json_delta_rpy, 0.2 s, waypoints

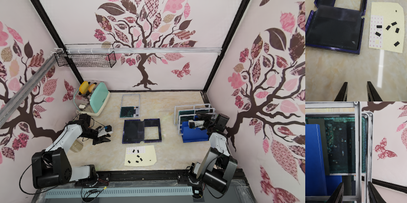R 339 -370 165, 85 32 -41, 43 2 90, 38. L 217 231 109, 10 -59 -80, -98 -18 1, 29. Camera -127 -62 892, 64 0 -77, -2 -100 -1

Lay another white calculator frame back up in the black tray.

{"right": {"position": {"x": 2.4, "y": -3.2, "z": 2.3}, "rotation": {"roll": -1.3, "pitch": -0.1, "yaw": -0.9}}, "left": {"position": {"x": -0.7, "y": -0.5, "z": 0.0}, "rotation": {"roll": 0.0, "pitch": 0.1, "yaw": 0.2}, "grip": 0.31}}
